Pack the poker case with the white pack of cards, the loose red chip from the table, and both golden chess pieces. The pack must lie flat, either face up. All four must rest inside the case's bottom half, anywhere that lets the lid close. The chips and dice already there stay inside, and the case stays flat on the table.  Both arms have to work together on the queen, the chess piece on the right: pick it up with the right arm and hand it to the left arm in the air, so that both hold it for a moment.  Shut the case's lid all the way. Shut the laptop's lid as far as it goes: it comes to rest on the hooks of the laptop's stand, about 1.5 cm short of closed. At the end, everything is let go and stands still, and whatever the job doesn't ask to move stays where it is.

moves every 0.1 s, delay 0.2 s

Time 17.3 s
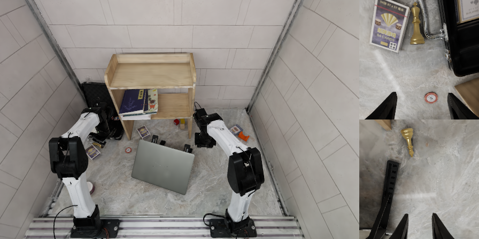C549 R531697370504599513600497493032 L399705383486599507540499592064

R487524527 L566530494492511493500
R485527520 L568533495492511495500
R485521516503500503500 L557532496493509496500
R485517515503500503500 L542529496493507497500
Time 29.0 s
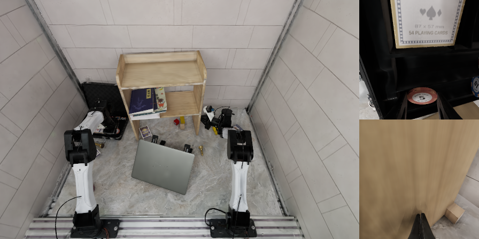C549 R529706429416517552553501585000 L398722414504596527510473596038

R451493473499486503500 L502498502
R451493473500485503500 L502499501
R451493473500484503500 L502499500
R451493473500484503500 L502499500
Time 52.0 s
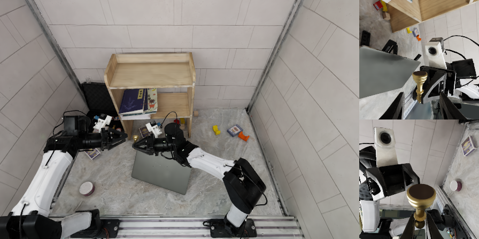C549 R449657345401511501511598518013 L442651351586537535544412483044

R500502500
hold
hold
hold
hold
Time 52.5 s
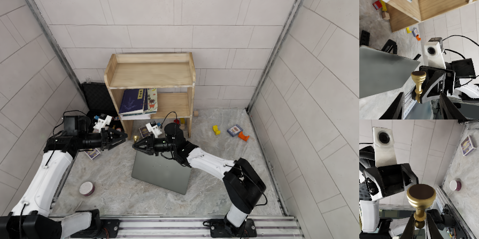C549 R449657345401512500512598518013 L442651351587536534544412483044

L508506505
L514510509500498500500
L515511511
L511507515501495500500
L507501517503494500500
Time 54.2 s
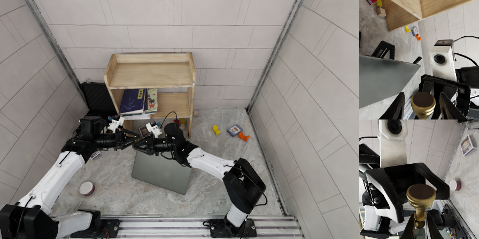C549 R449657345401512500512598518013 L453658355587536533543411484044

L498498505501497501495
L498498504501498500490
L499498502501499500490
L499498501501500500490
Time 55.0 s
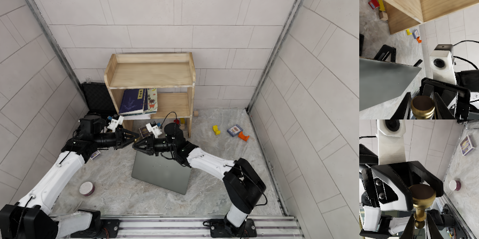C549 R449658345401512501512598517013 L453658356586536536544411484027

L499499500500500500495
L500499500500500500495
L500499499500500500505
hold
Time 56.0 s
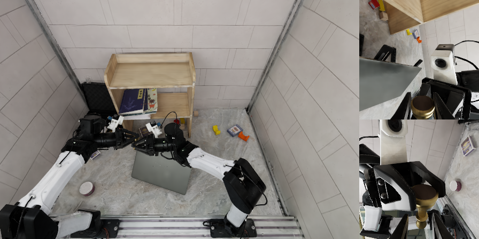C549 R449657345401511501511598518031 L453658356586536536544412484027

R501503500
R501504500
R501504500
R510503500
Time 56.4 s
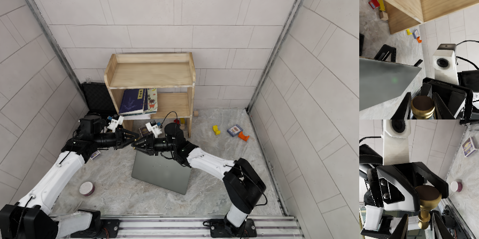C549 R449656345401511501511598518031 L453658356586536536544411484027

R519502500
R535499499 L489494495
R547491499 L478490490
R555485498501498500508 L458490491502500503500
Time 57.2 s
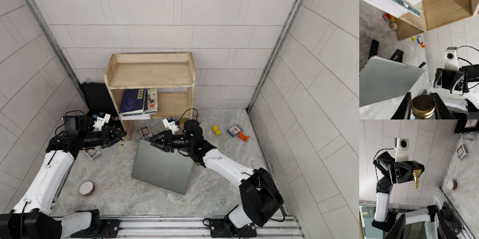C549 R470651348401509505510598519040 L437653357581539543549414485027

R557494494496494497509 L454545527498501518500
R548495492496493498510 L450541531501499521500
R539492491497493499505 L448538534503498522500
R521492488499492500500 L447538537503497522500
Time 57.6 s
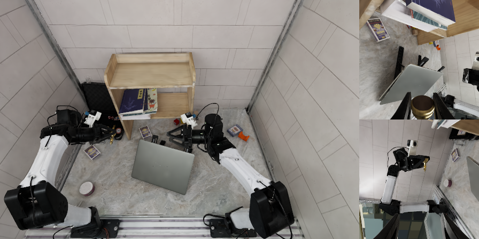C549 R487648350401510507511598519055 L424661365575550544560421487027

R509494487499493500500 L446539538502496522500
R501495487500494500500 L444539541502496522500
R501495490500495500500 L443539542503496523500
R500494492501496500500 L442538543504496523500
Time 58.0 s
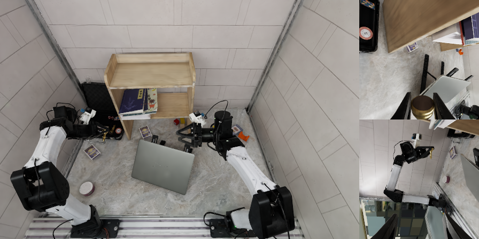C549 R497647351401511505511598517059 L408672376561563548576435489027

R500493493501497500500 L441539543504495523500
R500495494 L440538544503495523500
R500497496 L439538544503494523500
R500499498 L439538544503494524500
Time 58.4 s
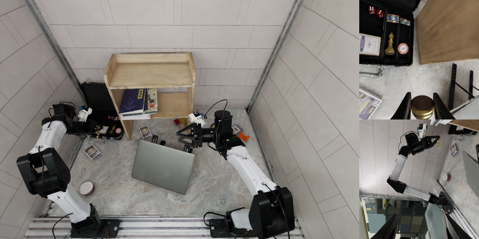C549 R497646349401511502511598517059 L392683389544573552588453491027

L439539543503494524500
L438539543503494523500
L437539544503494523500
L442538544503495520500
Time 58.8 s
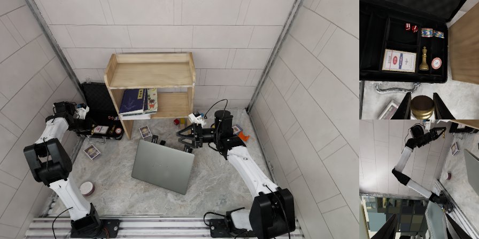C549 R497645348401511501511598517059 L374695403522580556597476496027

L447537544502495518500
L459535544501497513500
L467534543501498508500
L478536532500499504500
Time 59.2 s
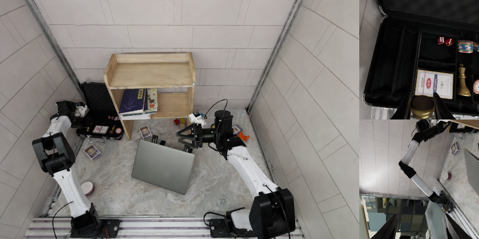C549 R497645348401511501511598517059 L359706418504580559600494501027

L487541519
L494541506496500500500
L496536502497500500500
L497525502
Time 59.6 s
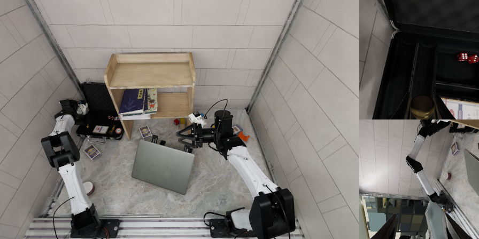C549 R497645348401511501511598517059 L352713428500579561600499502027

L497519502
L498519501
L498520500
L499521499
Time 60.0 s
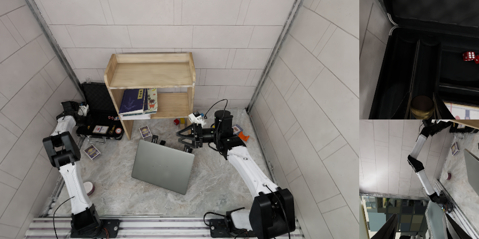C549 R497645348401511501511598517059 L352716429499579561600499502027

L499521499
L499520498
L500516497
L500510497
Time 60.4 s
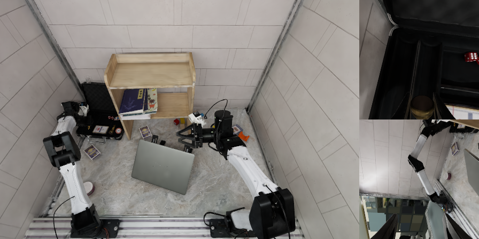C549 R497645348401511501511598517059 L352718429499579561600500502027

L500503499
hold
hold
hold
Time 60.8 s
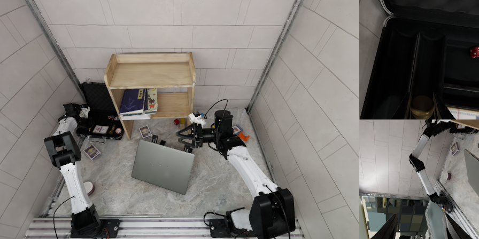C549 R497645348401511501511598518059 L352721429499580559600499502027

hold
L499499500500500500514
L499499500500500500511
L500499500500500500506
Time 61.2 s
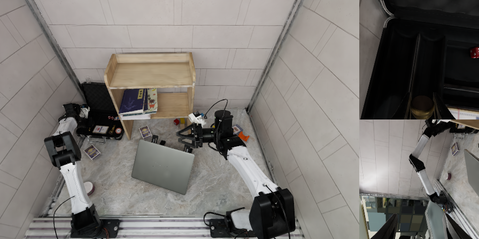C549 R497645348401511501511598518059 L352721429499580560600499502029

hold
hold
hold
hold
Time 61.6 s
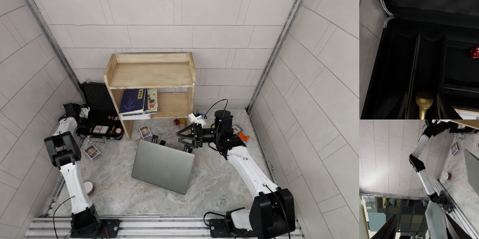C549 R497645348401511501511598517059 L352721429499580560600499502038

hold
L500492500
L500484500
L501470500501499498500
L502456501502498497500
L509450500507493488500
L516446499510488478500
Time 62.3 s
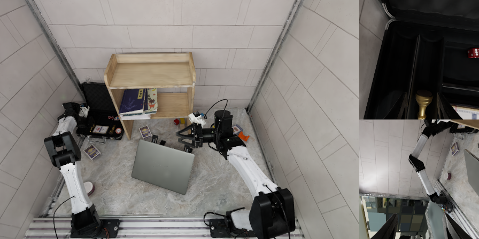C549 R497645348401511501511598517059 L352718429500581559600499502038

L523445498513485471500
L525438502517483468500
L527435508520482468500
L528434513521482467500
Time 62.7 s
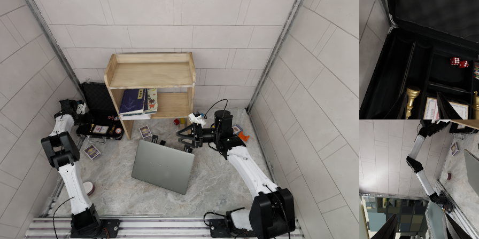C549 R497645348401511501511598517059 L356710428507578563597481513038

L530436517522482467504
L532438518522482467500
L536439520522483467506
L539436522523483467500
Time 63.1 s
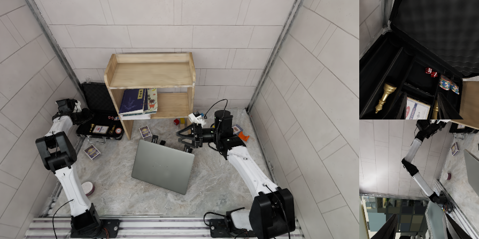C549 R497645348401511501511598517059 L361701429513567573585454526039

L538434523524483467505
L536432522524482468500
L532432521524481468505
L530432519524480468500
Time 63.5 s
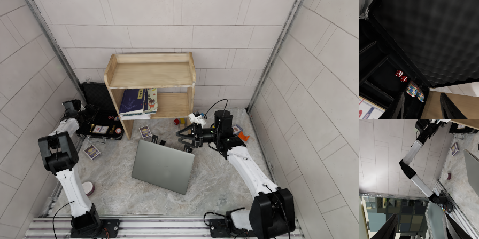C549 R497645348401511501511598517059 L373693434517550585556424533046

L529432520524480468505
L528431521524479468500
L523436528521483473500
L517443534518486479500
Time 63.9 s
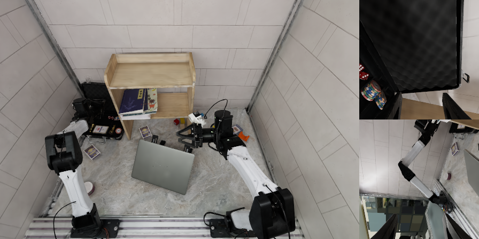C549 R497645348401511501511598517059 L382685440514535593529409530051

L508453534514490487500
L502470531509493492500
L500489517503496495500
L499498509501497497500
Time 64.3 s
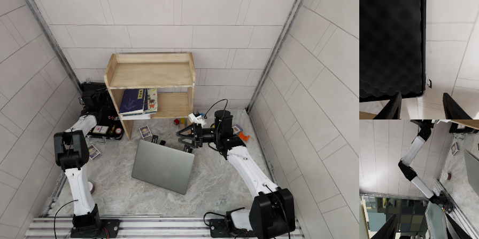C549 R497645348401511501511598517059 L391669451506516598505401516053

L501499503
L502495502
L502494502
L502494502
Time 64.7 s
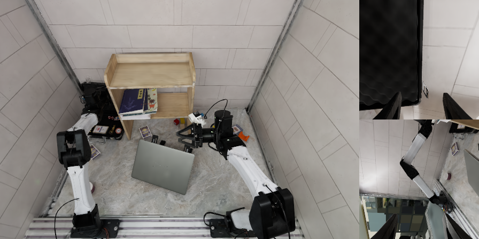C549 R497645348401511501511598517059 L390669454504516599502401515053

L502494501
L502495501
L502497501
L502498500
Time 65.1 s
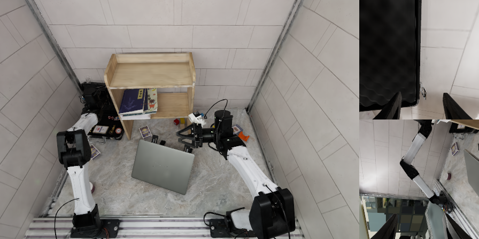C549 R497645348401511501511598517059 L390668454503515599501401515053

L502499500
hold
hold
hold
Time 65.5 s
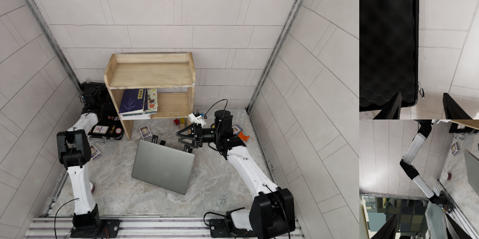C549 R497645348401511501511598517059 L390667454503514599501401514053

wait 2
L501504510
L502506519
L502507519
L503510517
L501509514
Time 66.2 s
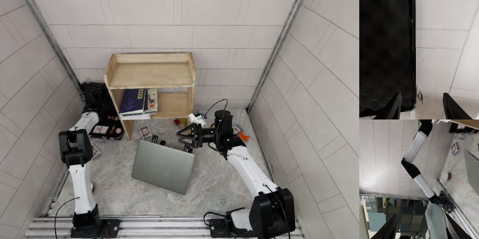C549 R497645348401511501511598517059 L390667458503512599501401512053

L500505515
L499506511
L500507509
L500508508
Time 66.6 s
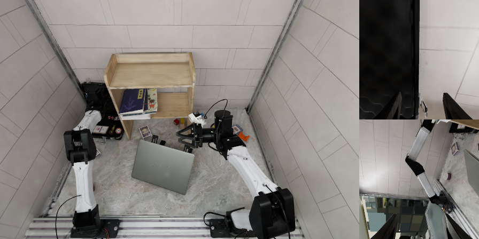C549 R497645348401511501511598517059 L391669463503512599501401512053

L500506509
L500506508
L500505505
L500505502
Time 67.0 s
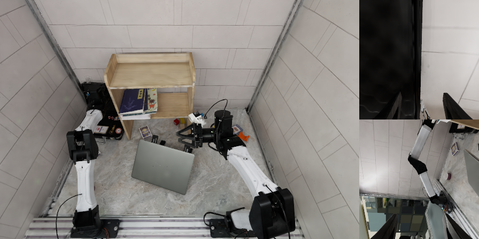C549 R497645348401511501511598517059 L391670466503513599501401513053

L500505501
L500503500
L500503502499500499495
L500503504499500499495
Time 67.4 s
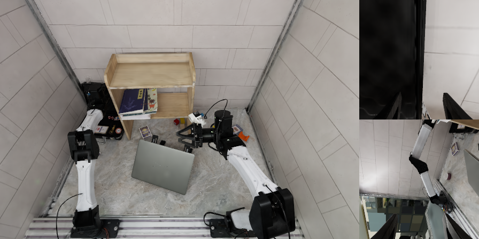C549 R497645348401511501511598517059 L391671467503514599501401514053

L500503504499500500494
L500503502499500500494
L500503501499500500494
L500502501500500500494
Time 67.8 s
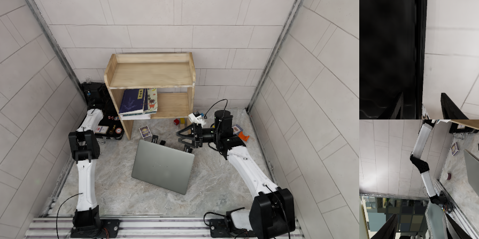C549 R497645348401511501511598517059 L391671468503514599501401514046

L501501501500500500494
L501500501500500500494
L501499500501500500494
L501498500501500500494
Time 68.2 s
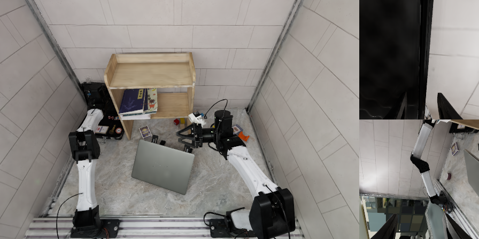C549 R497645348401511501511598517059 L391672468503515599501401515037

L501498500501500500494
L500499500501500500494
L499498500501500500494
L499499500500500500494
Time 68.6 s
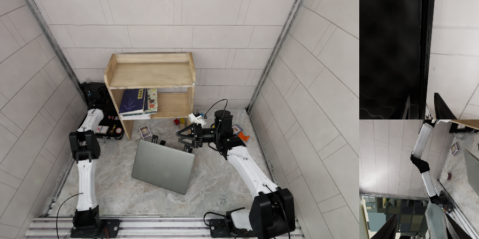C549 R497645348401511501511598517059 L392672468503515599501401515029

L499500500500500500494
L499501500500500500494
L499500500500500500494
L499500500500500500494
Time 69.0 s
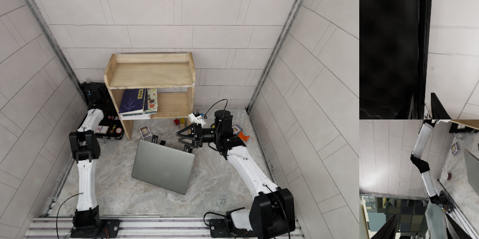C549 R497645348401511501511598517059 L392671468503515599501401515020

L499501499500500500494
L499501499500500500495
L499501499500500500495
L499502499499500500495
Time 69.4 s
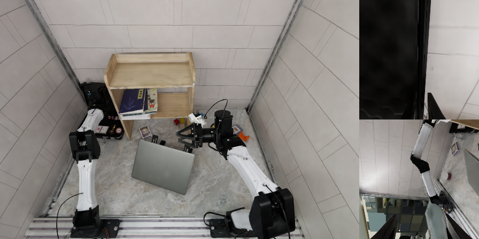C549 R497645348401511501511598517059 L392671468503514599501401514012

L500502499499500500495
hold
hold
L499498487502500500500
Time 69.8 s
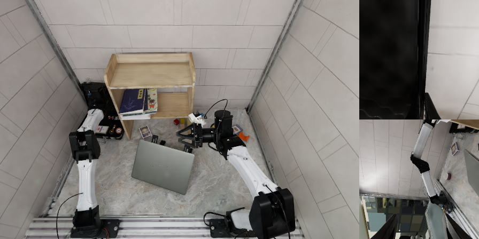C549 R497645348401511501511598517059 L392671468503514599501401514005

L498496475505500500507
L497495465506500500500
L498496463505501499500
L498499464505501499500
L498500464505502499500
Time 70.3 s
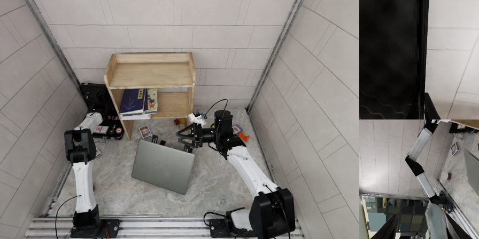C549 R497645348401511501511598517059 L391670460502507600501400507005

L498503463504502500500
L498505463504502500500
L498508463
L498509463
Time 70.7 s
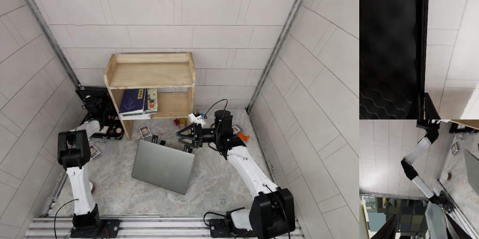C549 R497645348401511501511598517059 L390669448501499600500400499005

L498512464498502500500
L498514465496502500500
L498516466495502500500
L498518466494502501500
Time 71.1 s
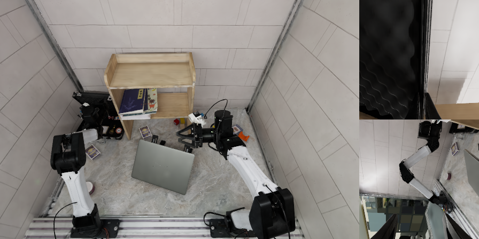C549 R497645348401511501511598517059 L388672436501496600500400496006

L499512478492502501540
L500505490491502501540
L501496501491502501540
L501486505492502502540
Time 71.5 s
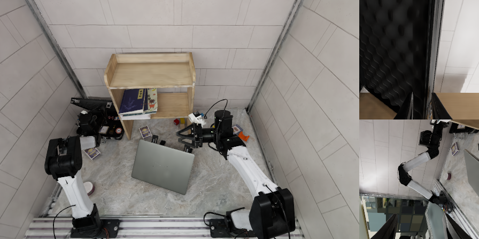C549 R497645348401511501511598517059 L388678427501501600499400501033

L501482511493502502533
L501482516494501503514
L502488518494501503500
L502498520493501502500
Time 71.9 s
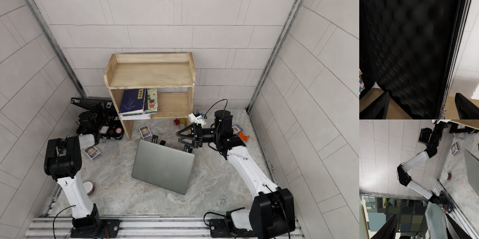C549 R497645348401511501511598517059 L388681429502512599498401512085

L502509519493501502500
L502520519492501502500
L502526501490501501495
L500522485489500501495
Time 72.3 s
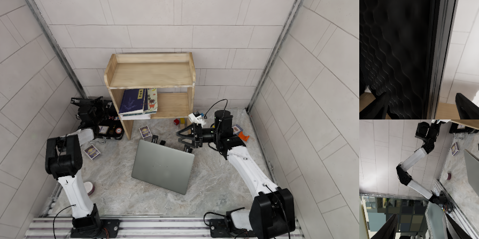C549 R497645348401511501511598517059 L387678434503515599499401515086

L499518472490500502494
L498525463487500501494
L499530463488502501494
L499533464489502501494
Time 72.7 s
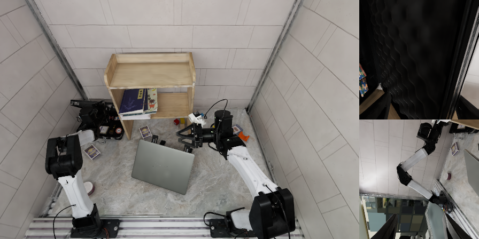C549 R497645348401511501511598517059 L387683432502520598500402520081

L498536465491502501494
L498534466494502501494
L497521470501502502494
L496506475507501503494
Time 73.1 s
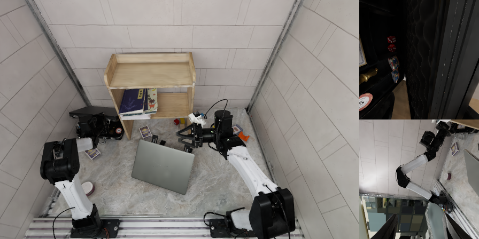C549 R497645348401511501511598517059 L387695420502532595499405532072

L496496482511501504494
L496492488512502504494
L495490493512502504494
L495494494510502503494
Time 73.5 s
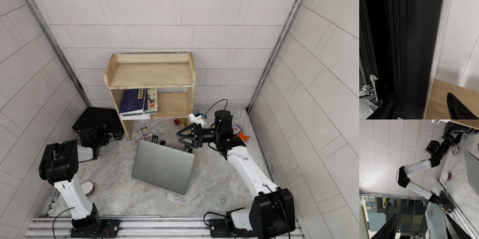C549 R497645348401511501511598517059 L387710407503538592498408538062

L496494499508501503494
L497492501506501503494
L496489496505501503495
L496487488505501503500
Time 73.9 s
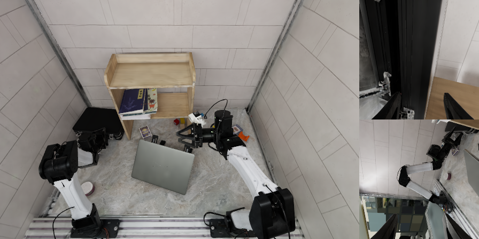C549 R497645348401511501511598517059 L386711404503534594498406534054

L495481477505501503500
L494473471505501503500
L494457465507501503506
L494449462507502503506
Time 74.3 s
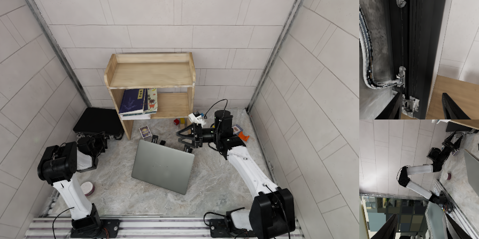C549 R497645348401511501511598517059 L385713398503535594498406535050

L496450458504502503508
L497456456501503502505
L501477469498503501500
L503496483496503500500
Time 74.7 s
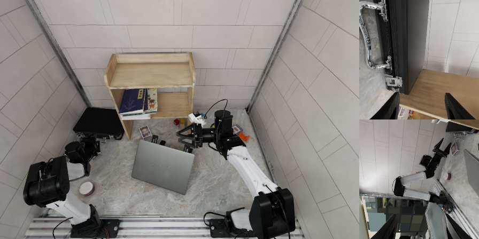C549 R497645348401511501511598517059 L382699387501528596499404528058

L505511494494503499500
L504512496494503499500
L502507498496502500500
L501504499
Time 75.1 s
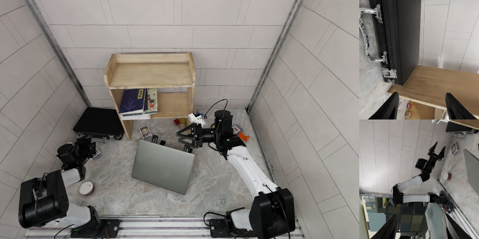C549 R497645348401511501511598517059 L382691380502526596500404526060

hold
hold
L499497501
L499496501
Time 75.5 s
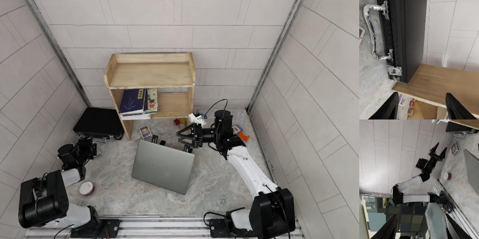C549 R497645348401511501511598517059 L383694379503530595500405530060

L499495502
L499495502
L499495502
L499495502
L499495502
L499496501
L499497501
